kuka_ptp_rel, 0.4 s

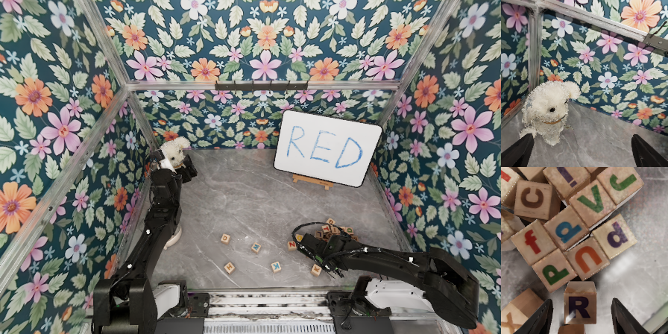R joints 54 70 30 -52 21 99, 137 -225 39, 27 -25 -93, -70 -71 -1, 54. L joints 1 67 43 17 -7 -18, 406 330 301, 98 14 -13, 17 -94 28, 93. Camera -122 63 907, 64 0 -77, -1 -100 0

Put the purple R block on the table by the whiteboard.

R: PTP_REL {A1 0.03, A2 0.64, A3 -0.62, A4 1.21, A5 0.01, A6 0.03}
